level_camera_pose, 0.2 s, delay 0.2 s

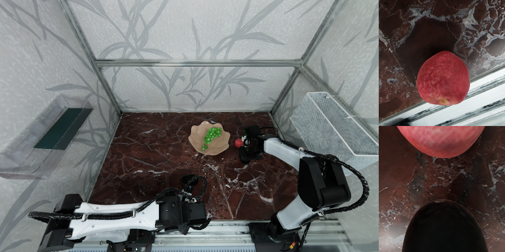R 315 752 400, 0 97 24, 100 0 2, 53. L -54 686 108, -3 98 21, 86 13 -49, 87. Camera 798, 0 77 64, 100 0 0
R579688350500597524600500502053 L486671277497598521586513451087

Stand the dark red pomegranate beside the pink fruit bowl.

R579688350500597524600500502038 L484688280496598521586514452088
